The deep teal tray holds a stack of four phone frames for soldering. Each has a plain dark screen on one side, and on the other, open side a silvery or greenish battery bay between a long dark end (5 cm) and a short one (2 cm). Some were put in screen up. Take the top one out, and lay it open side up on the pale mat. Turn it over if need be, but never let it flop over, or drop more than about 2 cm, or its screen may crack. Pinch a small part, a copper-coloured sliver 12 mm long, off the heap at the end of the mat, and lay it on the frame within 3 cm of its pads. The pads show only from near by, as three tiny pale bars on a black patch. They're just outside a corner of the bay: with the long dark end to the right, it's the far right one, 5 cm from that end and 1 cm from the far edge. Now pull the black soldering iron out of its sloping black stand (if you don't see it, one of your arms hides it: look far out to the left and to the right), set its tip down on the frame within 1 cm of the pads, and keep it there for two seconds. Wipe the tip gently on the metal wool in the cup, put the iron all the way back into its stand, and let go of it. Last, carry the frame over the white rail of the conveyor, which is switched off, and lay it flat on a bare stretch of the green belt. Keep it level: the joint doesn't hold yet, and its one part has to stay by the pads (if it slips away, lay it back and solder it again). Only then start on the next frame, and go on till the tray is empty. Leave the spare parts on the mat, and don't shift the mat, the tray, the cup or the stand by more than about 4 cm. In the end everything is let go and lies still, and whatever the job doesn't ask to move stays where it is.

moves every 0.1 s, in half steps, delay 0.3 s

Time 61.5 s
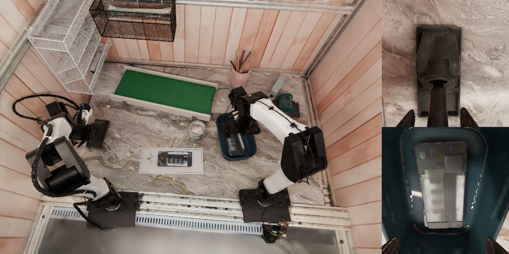C562 R551714353500600499599500510093 L387720362502594535600501490048

L500500500500502500460
L500500500500502500460
L500500500500500500472
L498500500500500500483
L498500502500500500483
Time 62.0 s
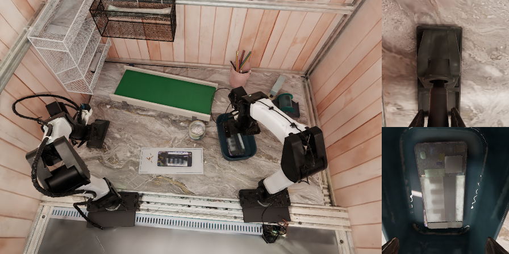C562 R551714353500600499599500510093 L387720361502594535600501491024

L498500502500500500483
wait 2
L501492492494502501490
L501486480486502500490
L500478470486502500490
L499472464486502500490
L500468456490504499490
L502460449494504499490
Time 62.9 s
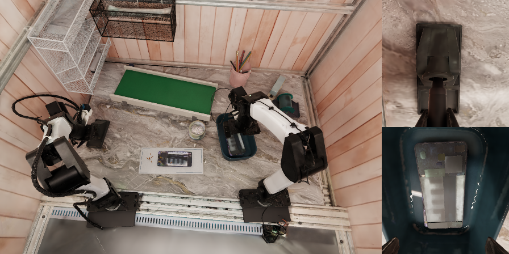C562 R551714353500600499599500510093 L387719361502595532600501491019

L500454437496504499490
L502450433496504499490
L507450427494506497490
L511450424493506495490
L510434422493498495490
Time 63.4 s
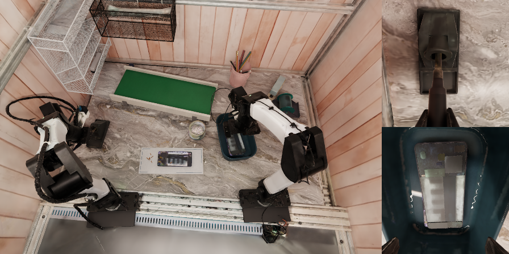C562 R551714353500600499599500510093 L386715354502596529599501490019

L508416422496492497490
L538420453496496497490
L566432482493504495490
L587452501491508493490
L594458506489506491490
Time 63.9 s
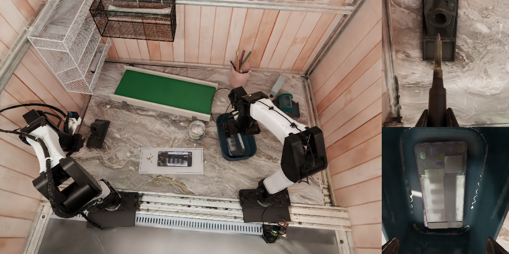C562 R551714353500600499599500510093 L385704341501596527600500494019

L587458505489500495490
L583456504492498497490
L583458500492496499490
L584460493492496499490
L584462491492496499490
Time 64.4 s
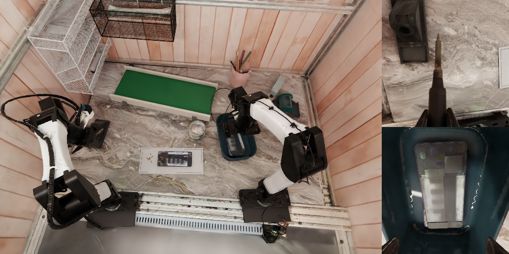C562 R551714353500600499599500510093 L401697344506597522599498483019

L581466484494496501490
L582470480496496500490
L580474476496496502490
L579478470498496502490
L576482466500496502490
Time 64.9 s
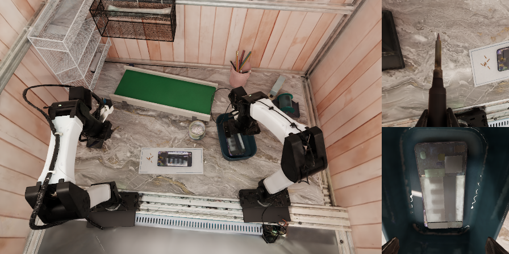C562 R551714353500600499599500510093 L419692346507598517597497476019

L574488462500496502490
L569496455500496504490
L562506450500498504490
L559514444500498504490
L533510462500492504490
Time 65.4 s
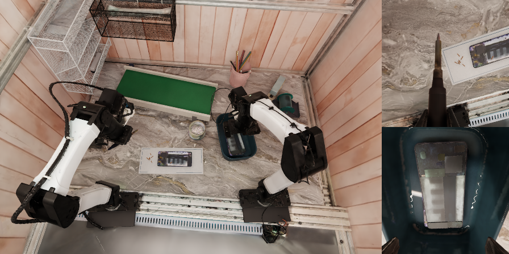C562 R551714353500600499599500510093 L438690341508599515595498468019

L532512464502492502490
L533518460504494501490
L543526444506502501490
L531516460
L526518463508496499490
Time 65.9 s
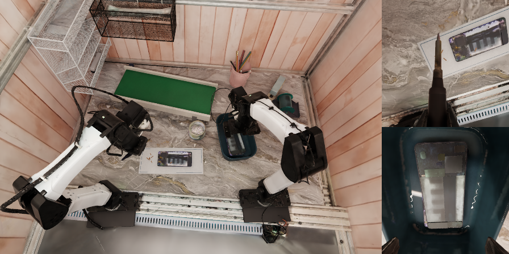C562 R551714353500600499599500510093 L450693332506599514593499463019

L527524460508496499490
L533532445508502499490
L524520463506498497490
L515522478508494497490
L510524487508492497490
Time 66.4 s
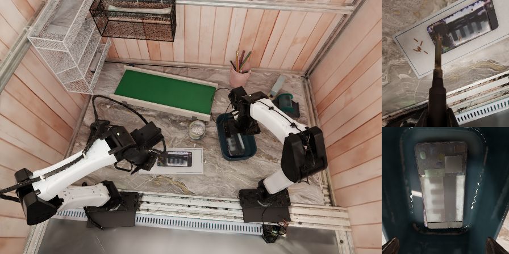C562 R551714353500600499599500510093 L459699321506599514589501455019

L510530483506496499490
L510526485506498499490
L505522495506496497490
L498520500506494499490
L495518505504494501490
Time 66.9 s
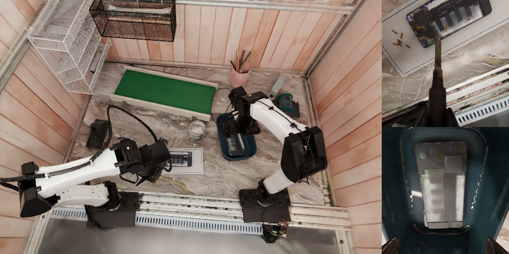C562 R551714353500600499599500510093 L463706314506599515588501453019

L495516505
L494516503
L492518503
L492514503
L494508503
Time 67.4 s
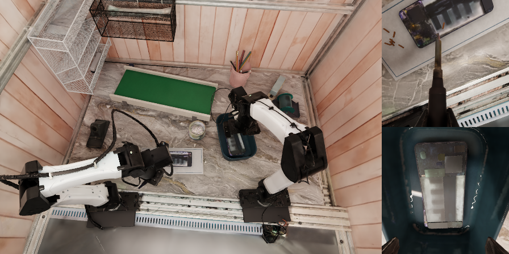C562 R551714353500600499599500510093 L464710313507599516589501454019

L495502505
L494500503
L492500503
L490500503
L492500501
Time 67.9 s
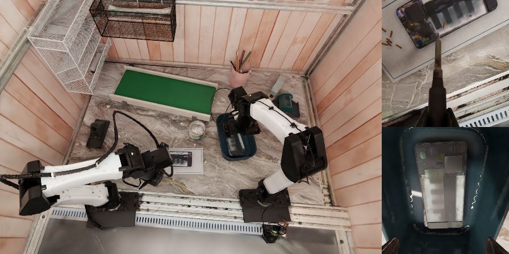C562 R551714353500600499599500510093 L464712313507599516589501454019

L494498501
L496498500
L494498501
L496498499
L496500499
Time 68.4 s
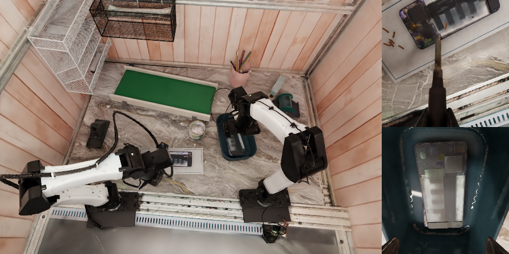C562 R551714353500600499599500510093 L463712314506598517589502455019

hold
hold
hold
hold
L504510501
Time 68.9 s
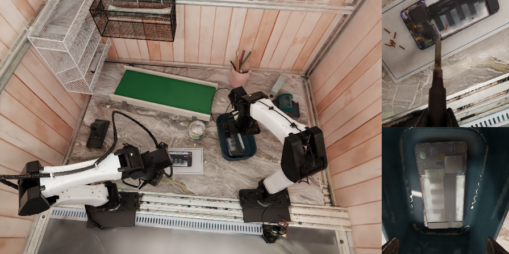C562 R551714353500600499599500510093 L463712314507598518589502455019

L508518503500500498490
L508518503
L510518503
L513516504
L510520503
L510514503
L510514501500502498490
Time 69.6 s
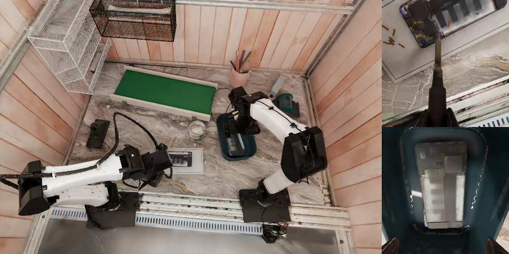C562 R551714353500600499599500510093 L462714313505598517589503455019

L508514499
L508512497
L506508499
L510502501
L510502501
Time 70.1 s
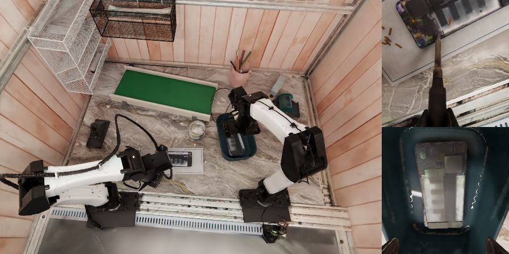C562 R551714353500600499599500510093 L462717313505598517589503455019

L510502501
L510502501
L508502501
L506502499
hold
hold
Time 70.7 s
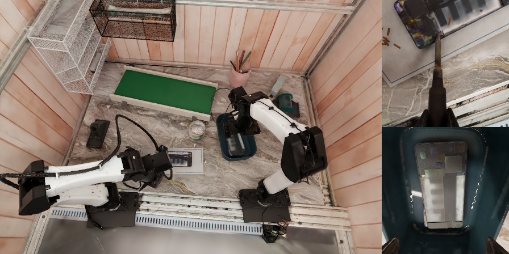C562 R551714353500600499599500510093 L462718313506598517589503455019

hold
hold
hold
hold
hold
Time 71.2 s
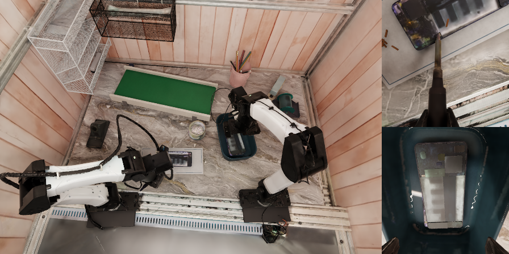C562 R551714353500600499599500510093 L463718313506598518589502454019

hold
hold
hold
hold
hold
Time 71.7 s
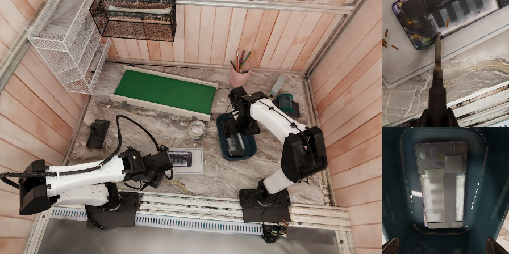C562 R551714353500600499599500510093 L463718313506598518589502454019

hold
hold
hold
hold
hold
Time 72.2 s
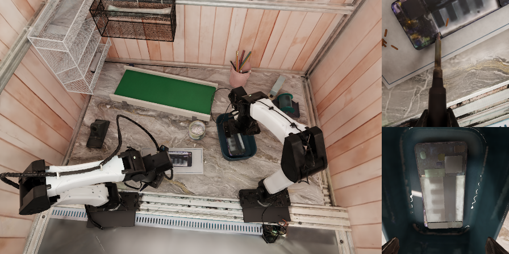C562 R551714353500600499599500510093 L463718313506598517589502454019

hold
hold
hold
hold
hold
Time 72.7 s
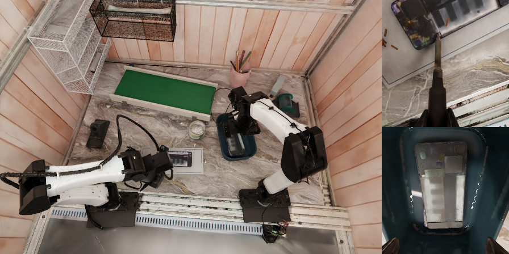C562 R551714353500600499599500510093 L463718313506598517589502454019

hold
hold
hold
L508478503501502496490
L519456504505506489490
